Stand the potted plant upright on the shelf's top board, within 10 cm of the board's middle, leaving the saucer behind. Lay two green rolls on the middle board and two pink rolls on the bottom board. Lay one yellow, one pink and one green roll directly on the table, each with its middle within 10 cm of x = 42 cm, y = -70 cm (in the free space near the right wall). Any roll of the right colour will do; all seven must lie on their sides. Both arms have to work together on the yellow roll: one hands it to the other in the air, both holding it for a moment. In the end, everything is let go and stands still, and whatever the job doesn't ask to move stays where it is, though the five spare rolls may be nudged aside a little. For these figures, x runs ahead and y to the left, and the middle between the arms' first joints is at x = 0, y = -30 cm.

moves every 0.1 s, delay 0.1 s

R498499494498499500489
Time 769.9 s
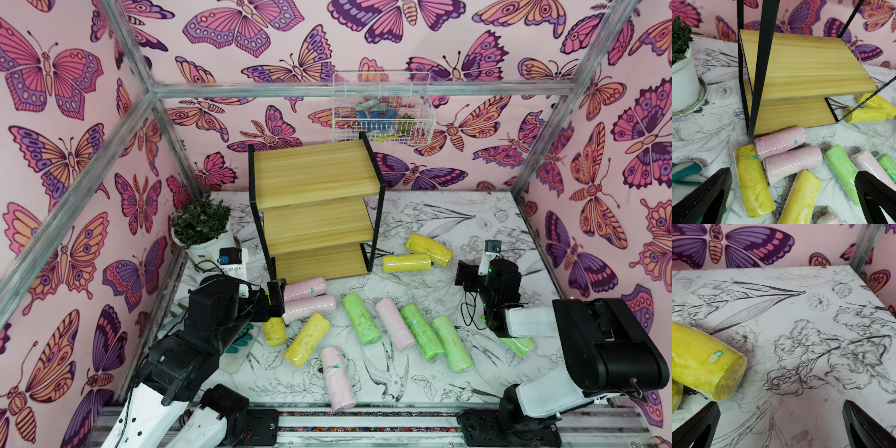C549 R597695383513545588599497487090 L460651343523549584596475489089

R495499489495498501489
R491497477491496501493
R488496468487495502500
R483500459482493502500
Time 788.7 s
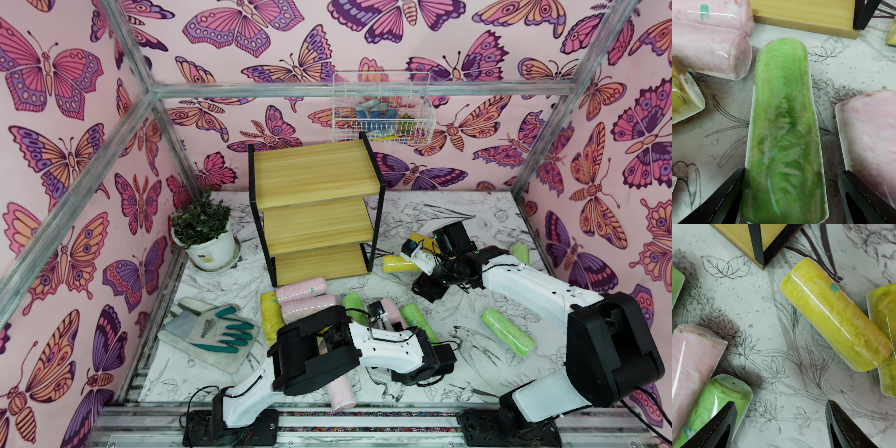C549 R554692367470589535564492576065 L521707339469565569591500541066

R490495500503494501500 L495509504
R492496500503495501500 L496506503
R493496501503496501500 L496504503
R494496501502497501500 L496503502
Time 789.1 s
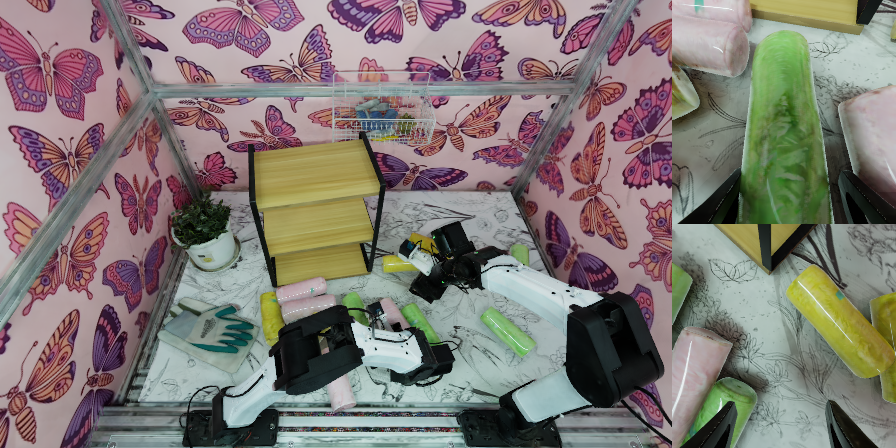C549 R553692366469589535562491578065 L521709339469565569591500541066

R494496501502497501500 L496503502
R494496501502497501500 L495503502
R494496501502497501500 L496503502
R496497501 L497502501
R498497502
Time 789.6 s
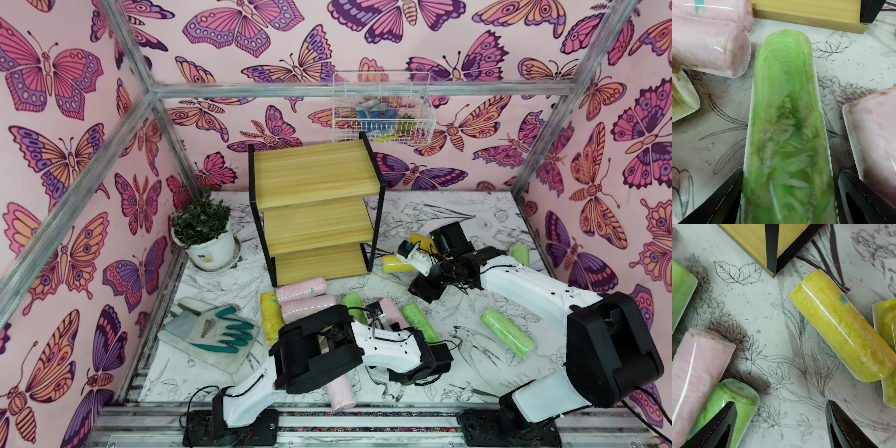C549 R552691366468588535560491579065 L520710340468565569591501541066

R499498502
R500498501
R500498501
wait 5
L500500500500501500460
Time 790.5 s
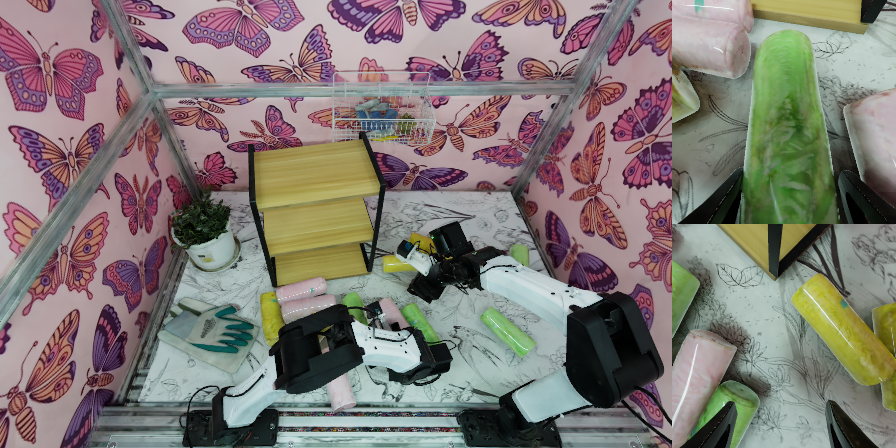C549 R551691366467588535560490580065 L520710340468565569591501541066

L500500500500501500460
L500499500500500499460
L501499500500500499460
L501499500500500499460
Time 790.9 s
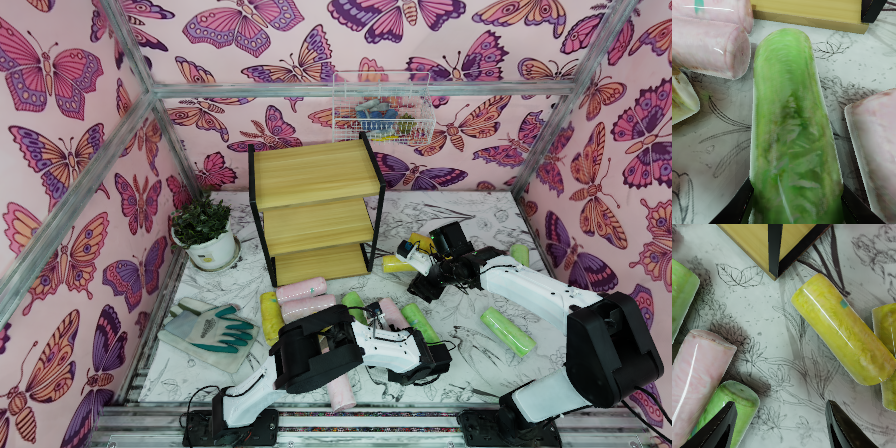C549 R551691366467588535560490580065 L520710340468564570592502540042

L501499500500500499460
L501493500
L501487500
L501478500
L501470500
L500455500
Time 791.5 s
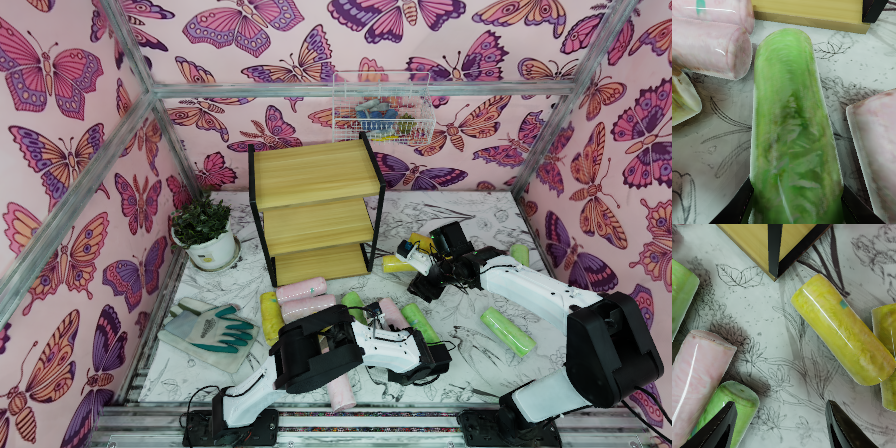C549 R551691367467588535560490580065 L519710340467564569592503540042

L500443501501501498490
L488432505504503499490
L476427507507505501490
L463426511510507504490
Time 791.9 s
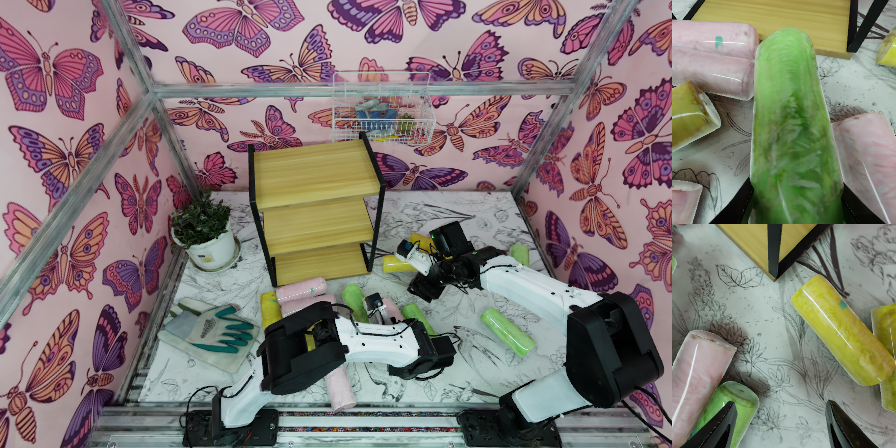C549 R551691367467588535560490580065 L518697340470564570592501539042

L455428515511508506490
L452433519512508507490
L453436523513508506490
L459446526512508505490
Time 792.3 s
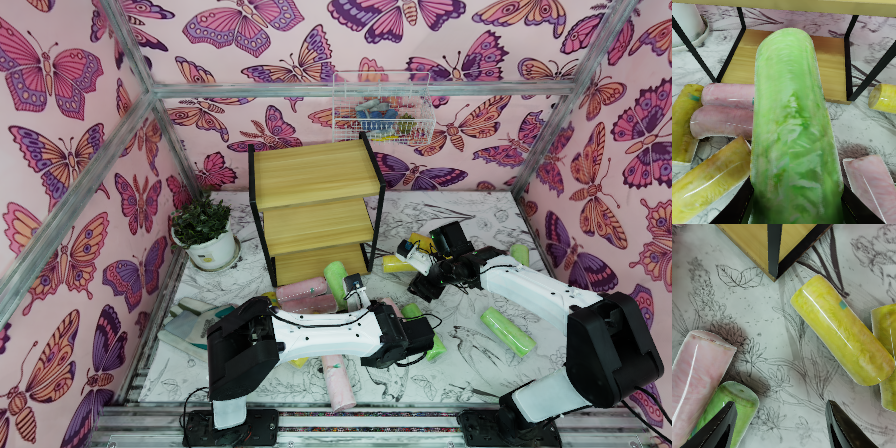C549 R551691367467588535560490580065 L504677344473558577594501533042

L466456527511508503490
L473464527509507502490
L476470530508507502490
L478472533508507501490
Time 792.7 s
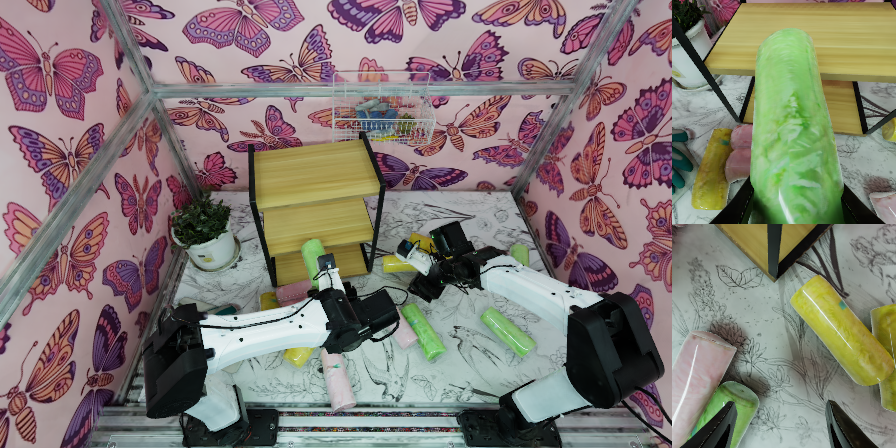C549 R551691367467588535560490580065 L489666352475551582596504527042

L480475532507507499490
L483479534506507498490
L487482536505508496490
L488485539505509495490
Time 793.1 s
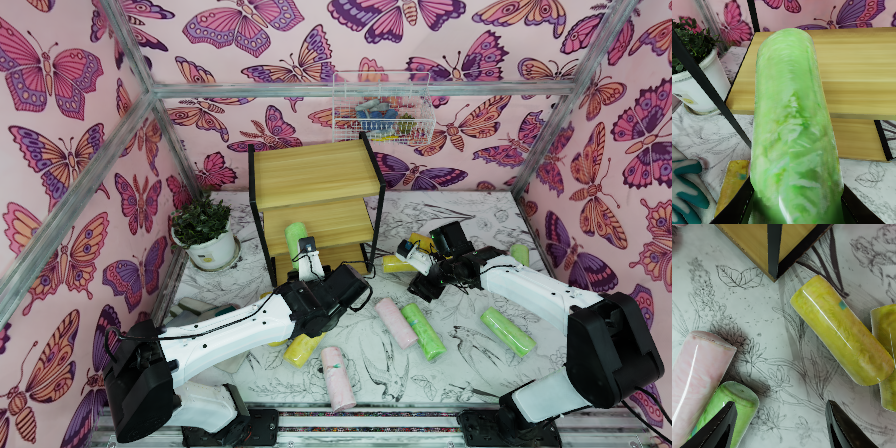C549 R551691367467588535560490580065 L479663360474548584596507526042

L498485529505509494490
L505485528506509493490
L509486528506508493490
L507489529506507493490
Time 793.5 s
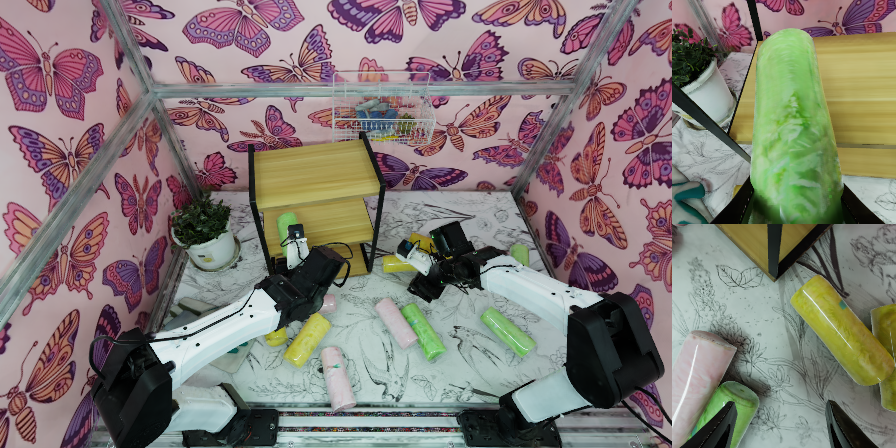C549 R551691367467588535560490580065 L474663369477548585597508522042

L505491526506505493490
L509493523505505494490
L511492520505505493490
L510491520506504493490
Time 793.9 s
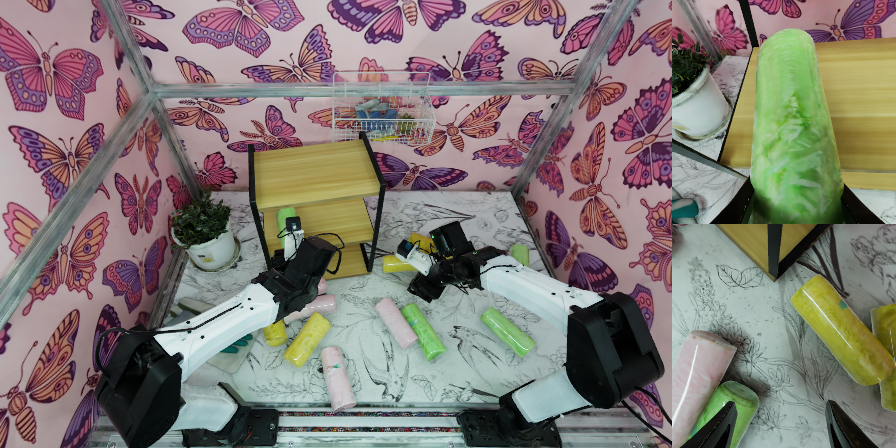C549 R551691367467588535560490580065 L472665375478549584598509520042

L509489519506504493490
L509487517507503493490
L509489516506503493490
L509490516506503493490
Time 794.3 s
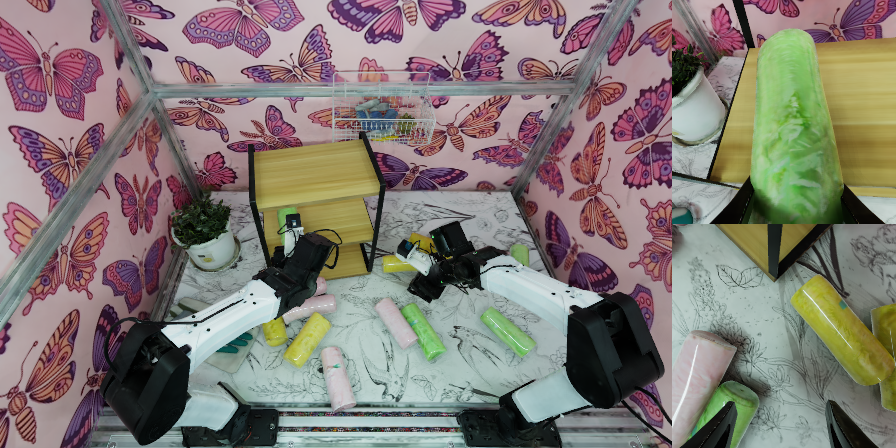C549 R551691367467588535560490580065 L472666378479548585598508520041

L509491516506503493490
L509491513505503494490
L510491511505503494490
L510491509504503494490
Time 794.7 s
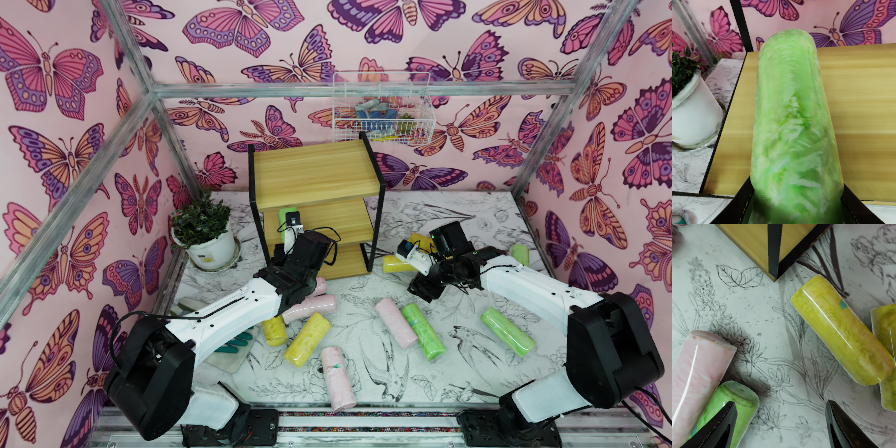C549 R551691367467588535560490580065 L472666379479547585598507520041

L510490508504503494490
L509490508504503494490
L509491508504503494490
L509491507504503495490
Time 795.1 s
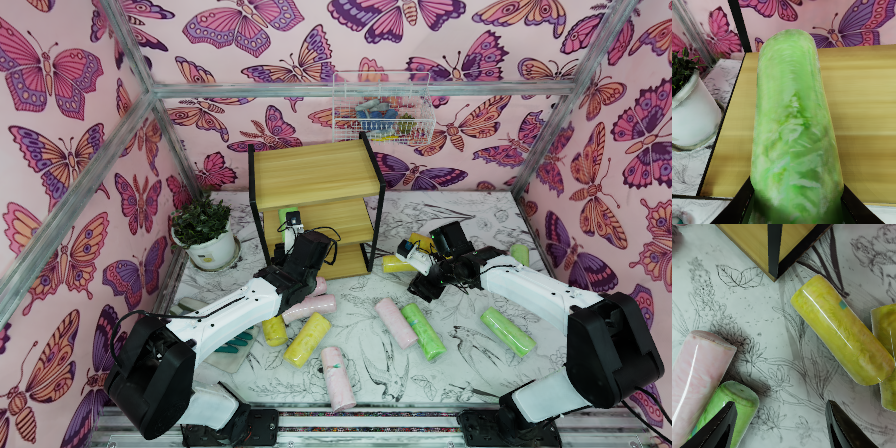C549 R551691367467588535560490580065 L472666380481547586598505519041

L507491506503502496490
L505492504503501497490
L502493503
L501494502
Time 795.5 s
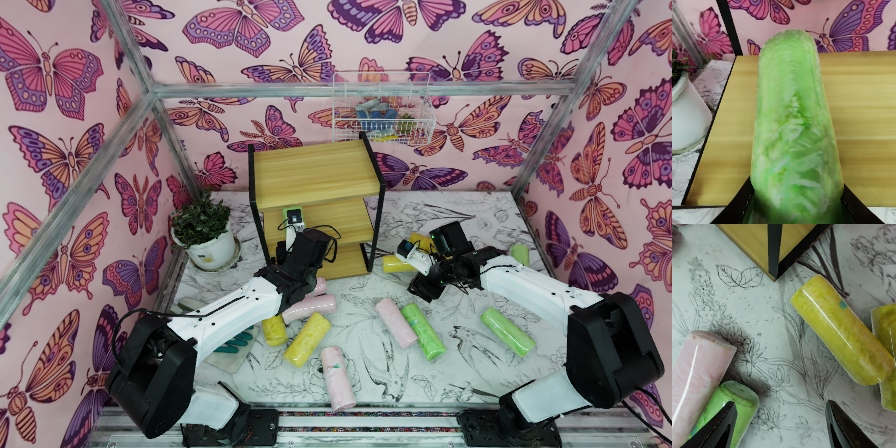C549 R551691367467588535560490580065 L474665381484547587598502517041

L499495501
L499496501
L499496500
L499497500
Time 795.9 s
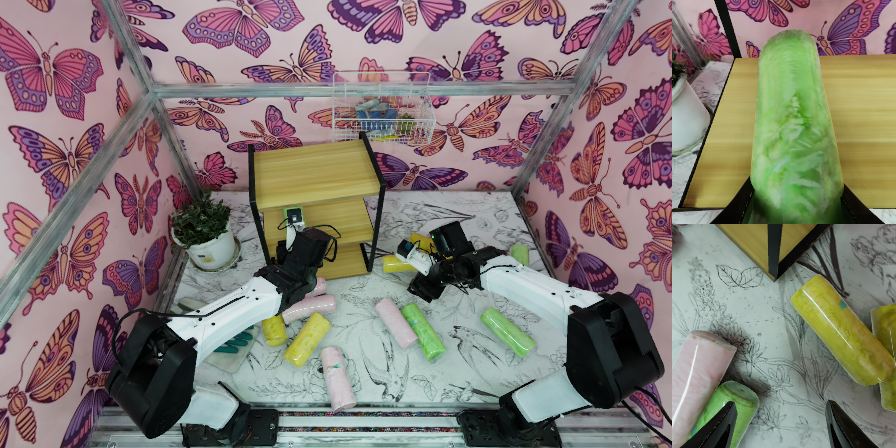C549 R551691367467588535560490580065 L474665382484546587599501517041

L499497500
L499498500
L498498500
L498499499
L498499499
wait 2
L499499499500499500527
L499500499500500500527
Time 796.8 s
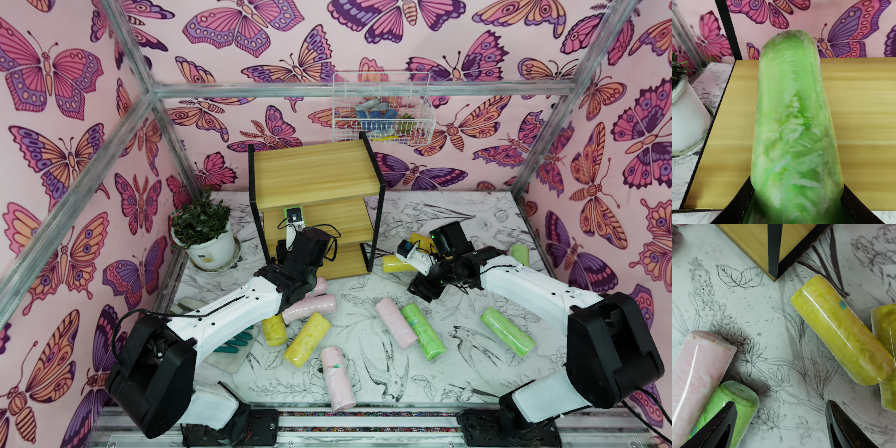C549 R551691367467588535560490580065 L474664382484545588598501518043

L500500499500500500524
L500500499
hold
hold
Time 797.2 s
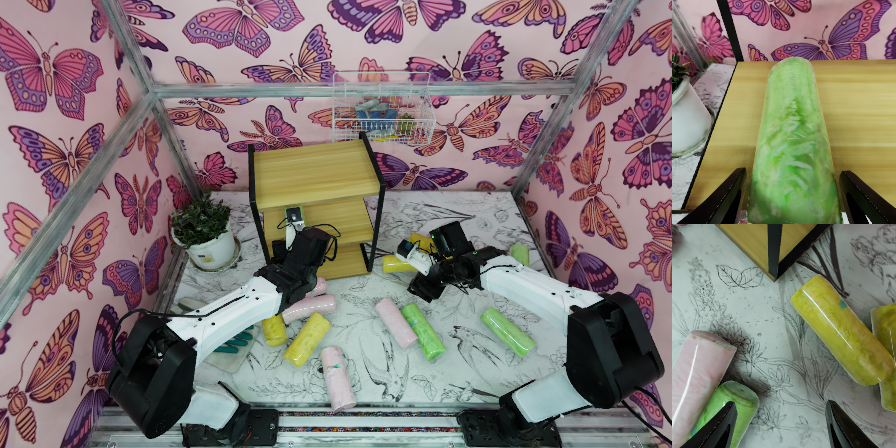C549 R551691367467588535560490580065 L474664382484545588598501518067

hold
L500502499
L501501494
L502499488
L503498483
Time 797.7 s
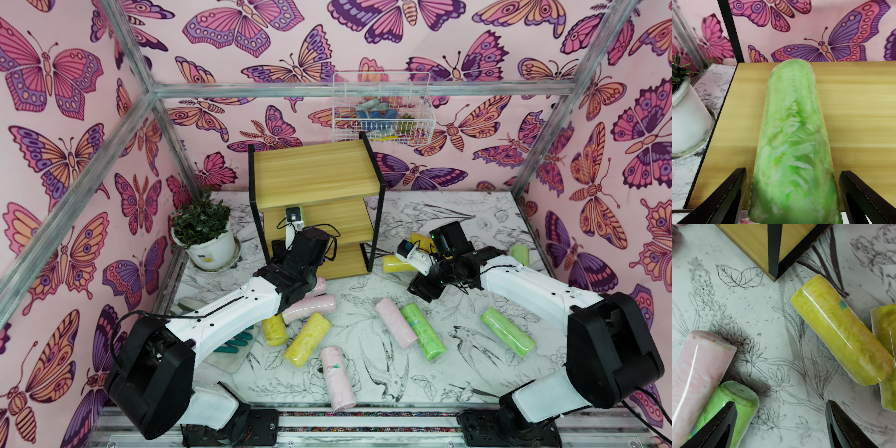C549 R551691367467588535560490580065 L474663381484544588598500518067

L503499480
R493500499501497500500 L504502479
R487499498501494501500 L502505478497499502500
R474499496502489502500 L500506475496499503500
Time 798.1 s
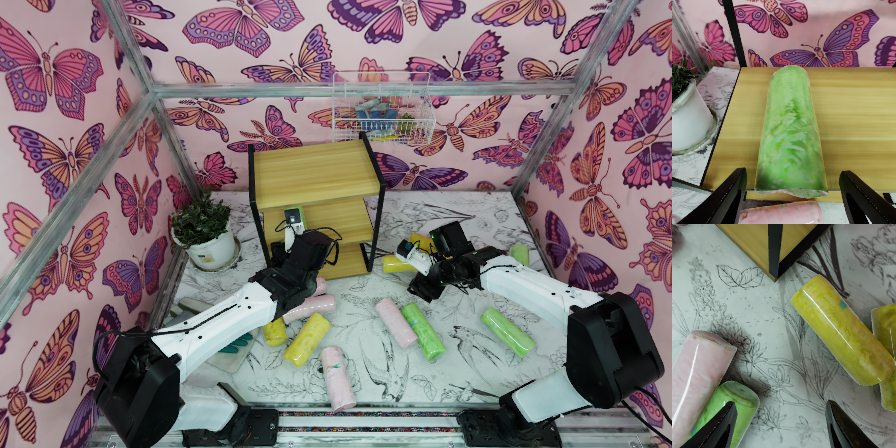C549 R551691366467588535559490580065 L475659377485543589598499517067

R464499495503484502500 L499505472496499503500
R455500494503479503500 L488507472495500503500
R451503494503477504500 L478509473494501504500
R463505496501482503500 L478513480494501505500
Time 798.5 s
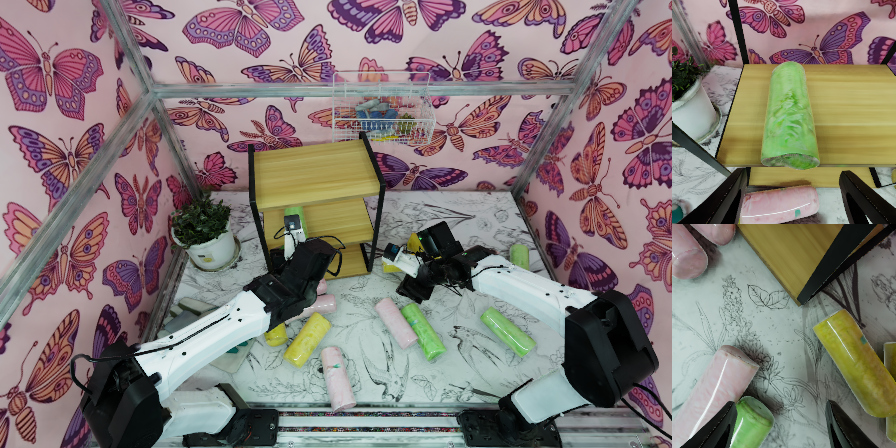C549 R541688365461586533547488588065 L475656370486543589599498516067

R465505495501483504500 L473517484492502505500
R465504495501483504500 L467521488491504506500
R463505494501483504500 L463524488489506507500
R461505493501482504500 L463522489489508507500
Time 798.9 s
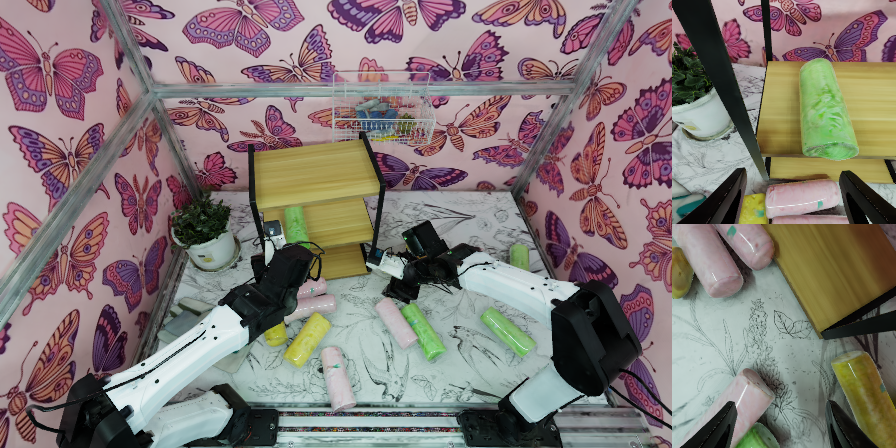C549 R529688364453584527530486594065 L462656365483544588598499519067

R462506493501482504500 L466521492489511507500
R462505493501482504500 L467525494488512507500
R462505492500481505500 L468526498487513506500
R462506491500481505500 L472525503486514505500
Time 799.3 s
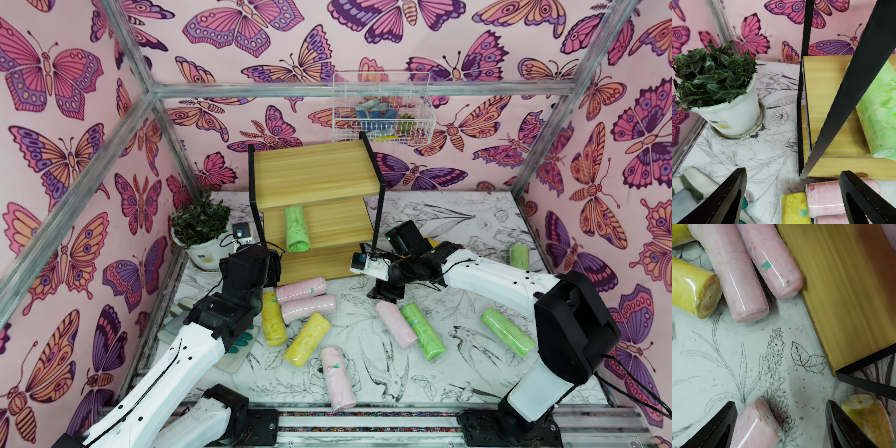C549 R518688362446582521515485598065 L446657364481548586598504519067

R462506491500481505500 L474525507486514505500
R463507490500482504500 L478524510486514504500
R466507490499483504500 L482519512488514503500
R471507490499485503500 L487512513490513502500
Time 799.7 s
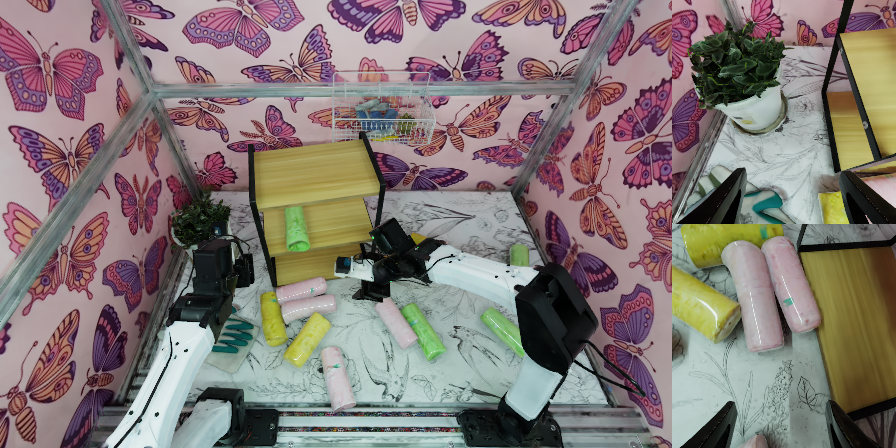C549 R509687361441579514501483599065 L434663366481557580598510516067

R480509491498488502500 L494506511494512501500
R484511491497490502500 L497505510495511500500
R486512491496491501500 L497506509496509500500
R487512491496492501500 L496506508496508500500
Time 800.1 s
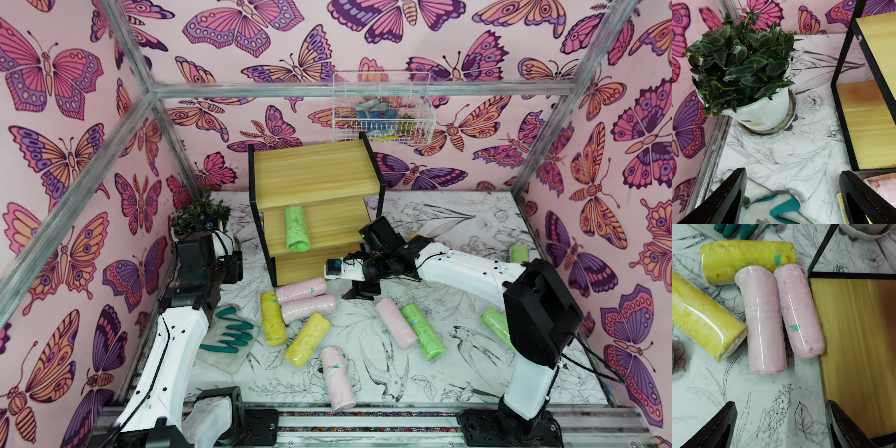C549 R502686361437577509491481598065 L427664369484561577599513510067

R488512490496492500500 L497506508496507500500
R490512490496493500500 L498504507497506499500
R492512491496494500500 L501504506497506499500
R492513491496494500500 L500505505497505499500
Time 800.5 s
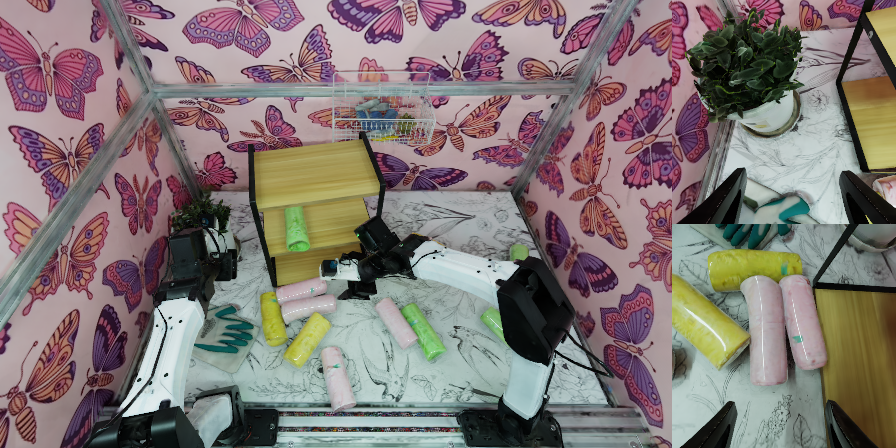C549 R500686360436576507487480597065 L425665370485563576599514508067

R492513492496494500500 L500505506497505499500
R491513492496494500500 L498506506497504499500
R493513492496495499500 L500505505497504499500
R496513492496496499500 L503505504498504499500
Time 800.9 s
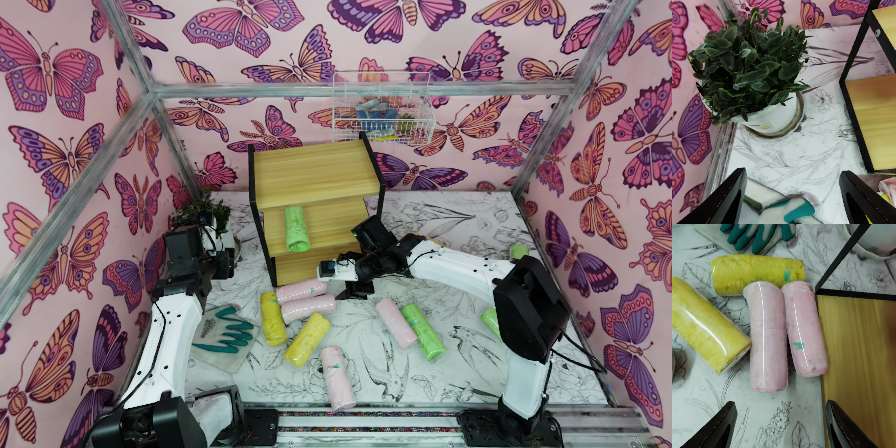C549 R498686360435576505484480597065 L423665371485564575599515507067

R497513492496497499500 L505504503498504498500
R498513493496497499500 L505504503498504498500
R498513493496497499500 L505504503499504498500
R498512493496498499500 L504504503499504498500
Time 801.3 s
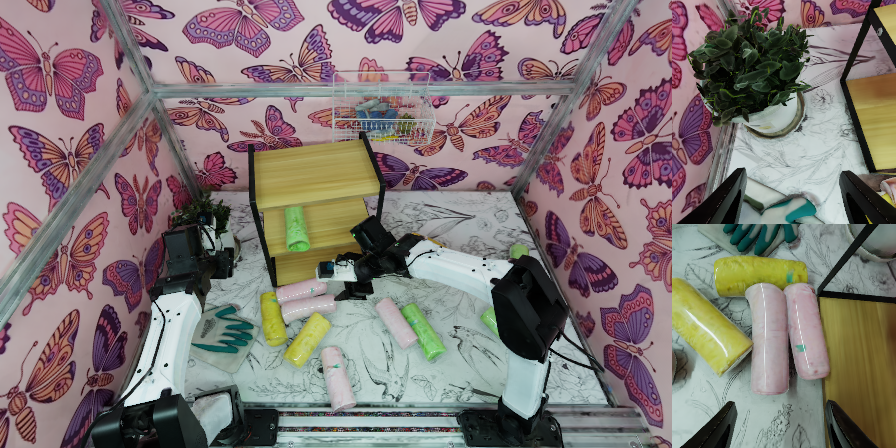C549 R497686359435576504483481597065 L423665371485564575599515506067

R499508495497499499500 L504504502499503498500
R500503497 L503503501
L502501501
hold
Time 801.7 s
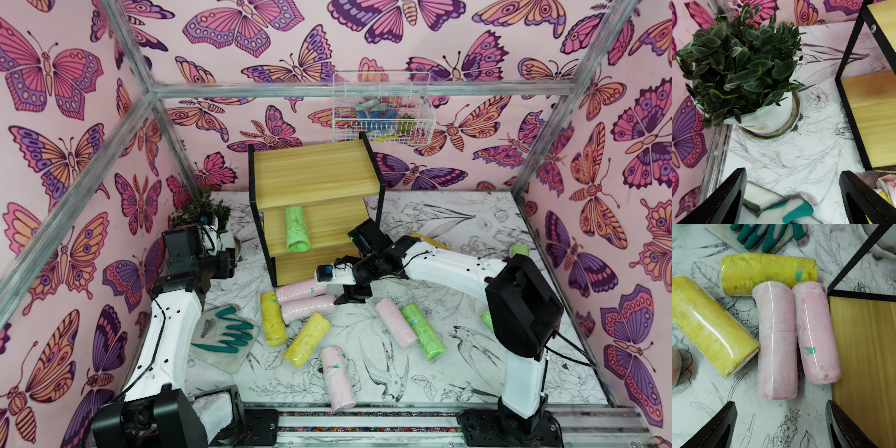C549 R497689358435576501481483597065 L424666372489565575599513504067

hold
hold
hold
L499500507500500501460
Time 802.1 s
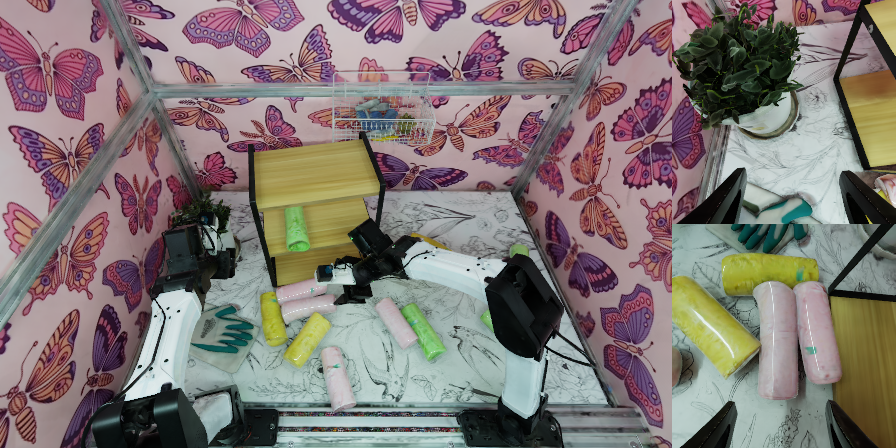C549 R497689358435576501481484597065 L424666372489565575599513503067

L499500513500500502460
L499500524500500503478
L499499533501499505500
L500497542502499506500
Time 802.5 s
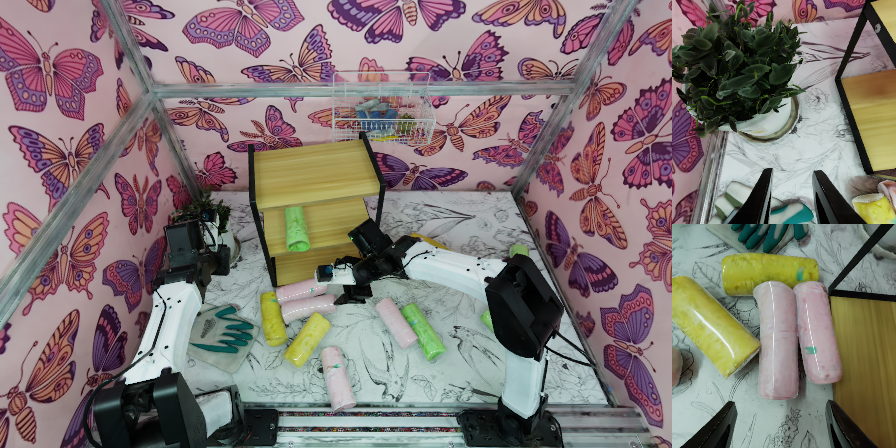C549 R497689358435576501481484597065 L424668376489567573599513502027

L499495546503499507500
L497494536503498507500
L496494536504498507500
L496496538503498507500
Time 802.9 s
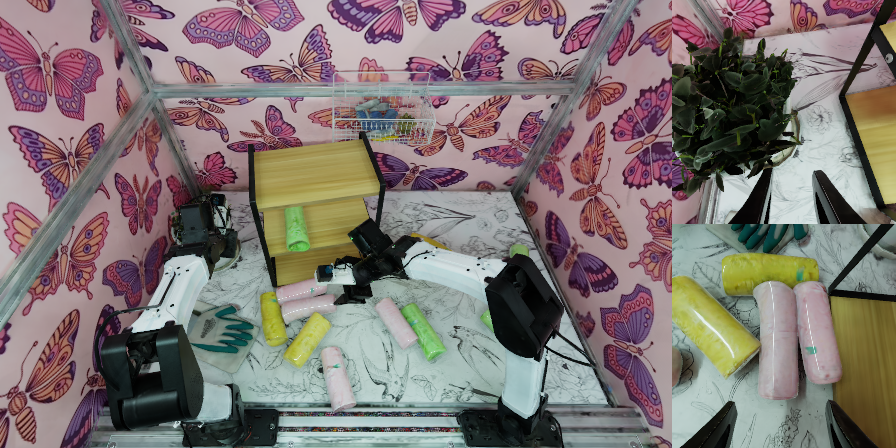C549 R497689358435576501481484597065 L424668389487567573598518501027

L497497534503498506500
L497499537503498506500
L497500538502498506500
L498498532503499506500
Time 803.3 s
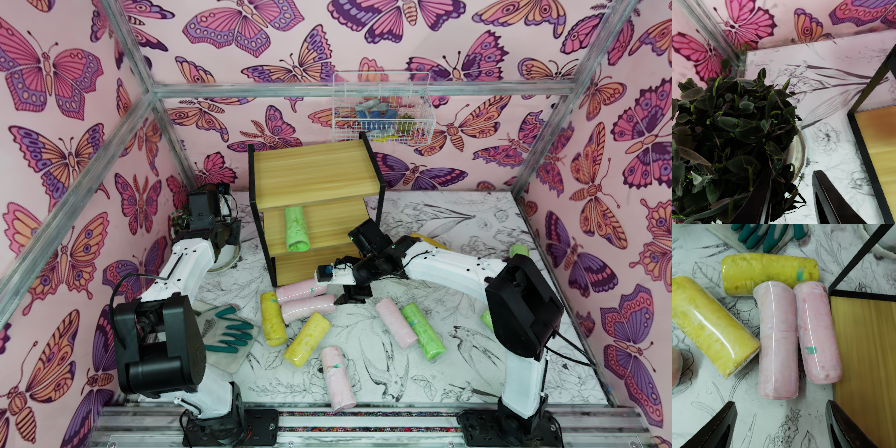C549 R497689358435576501481484597065 L423669401484566573598522502027

L497502528502499505500
L497506522502499505500
L496510520502499504500
L495515515502499503500
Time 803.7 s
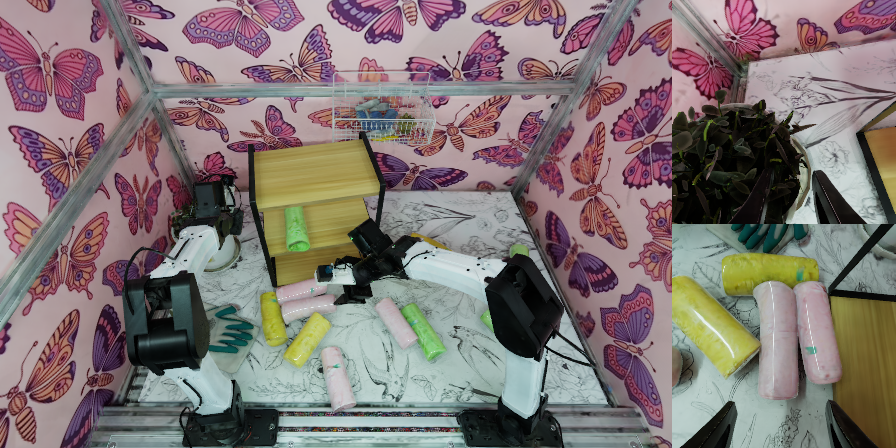C549 R497689358435576501481484597065 L422671409482565574597525502027

R499510499500499500500 L495518508502499501500
R497519498500497500500 L494520504502499499500
R494531498500497500500 L497519501501499497500
R492536499500497500500 L497519499500499495500
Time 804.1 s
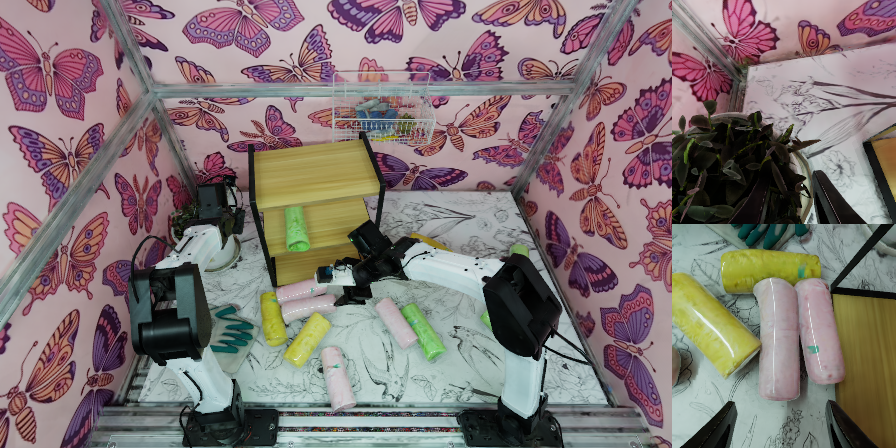C549 R497692358436577500481485597065 L422674411482564575597525502027

R490532500501496502500 L497515499500499494500
R490519501503497503500 L499512499500499494500
R489513502503497504500 L498513498500498494500
R489510502503497504500 L498513498499498493500
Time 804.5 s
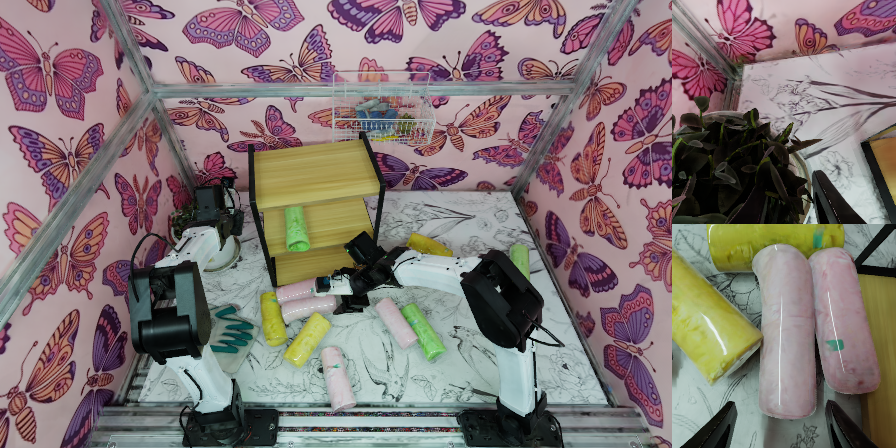C549 R496702358437578498480486597065 L422675411486564576598521501027

R490512502503497503500 L498513498499497493500
R491511500502498502500 L498513497499497494500
R492509500502498502500 L497512497499497494500
R493506499502498502500 L497511497499497495500
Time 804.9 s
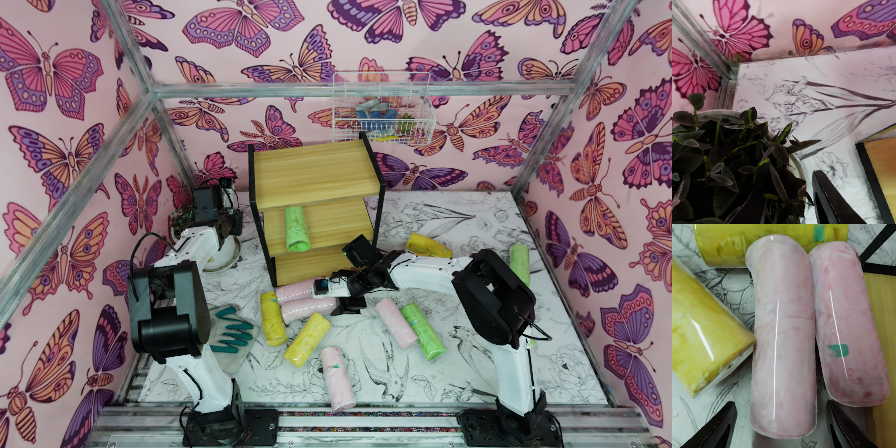C549 R494706358437578498479486597065 L422676411489564576599517501027

R494507500501498502500 L497511497499498495500
R495509500 L497511497498497495500
R495510500 L497511497498497495500
R495507499 L496511497498497496500
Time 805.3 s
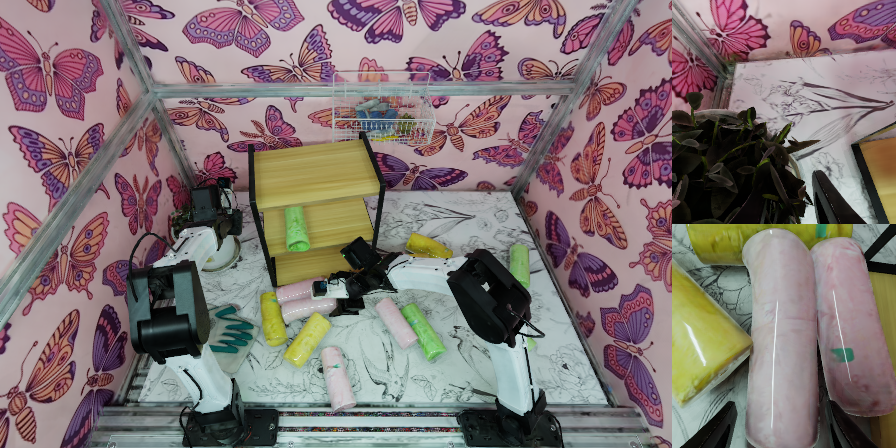C549 R493709359437577498479485597065 L422676411491564576599513501027

R495503499 L496511497498497497500
R496500499 L496511497498497498500
R496500498 L496511497498497498500
R496500498 L496511497498497498500
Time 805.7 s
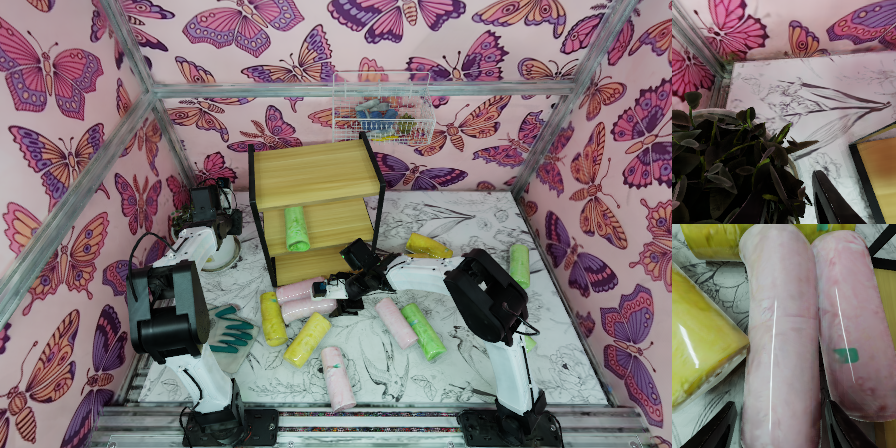C549 R493709359437577498479485597065 L422676411492564576599511501027

R497500498 L496509497498498499500
R497500498 L497507497
R498501498 L498507496
R499501498 L499507497
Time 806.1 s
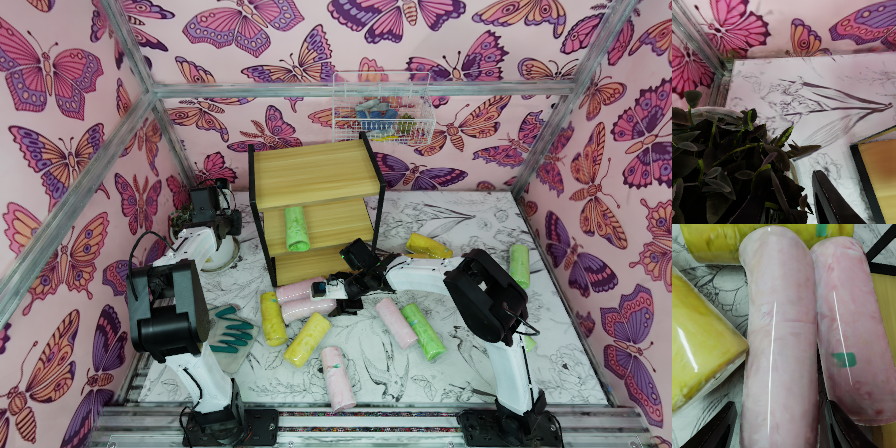C549 R492709359436577499479484596065 L422677411492564576599510502027

R500502498 L500507497
L500506497
L500506497
L500506497
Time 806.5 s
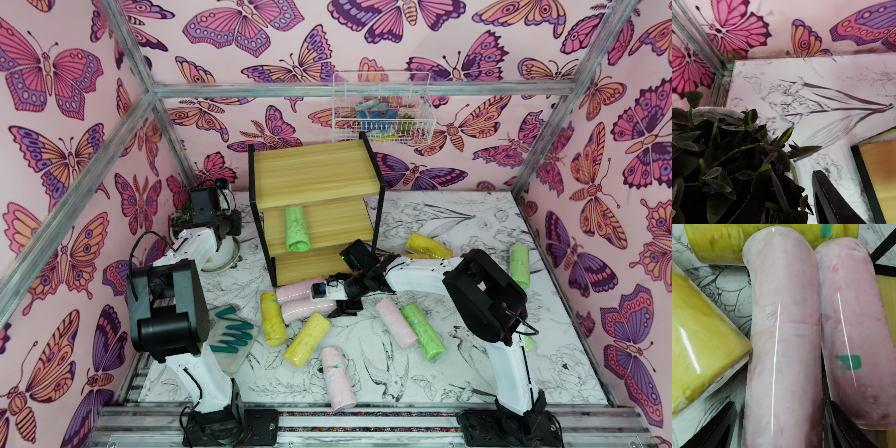C549 R492709358436576498478484596065 L421677411492564576599510502027

L500506497
L500506497
L500506497
L500505497
L500505497
L500505497
L500505497
L500504498
L501504498
L501504498
R500499501500500500460 L501503498499500500473
R500499501500500500460 L501503498499500500473
R500500500500500500460 L505503499499502499489
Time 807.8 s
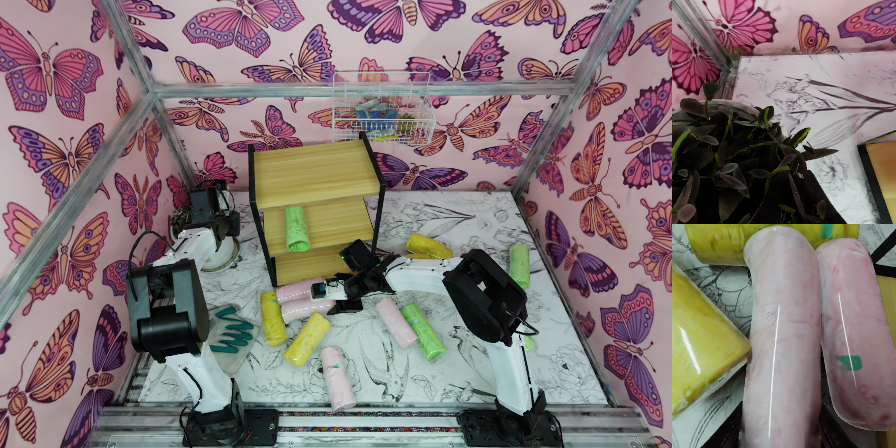C549 R492709358435576498478484596041 L420678411489565576599511505010

R500499500500500500460 L507502500499502499490
R500499501500500500460 L506502500499502499490
R500500500500500500460 L506502499499502499490
R500499500 L504502499
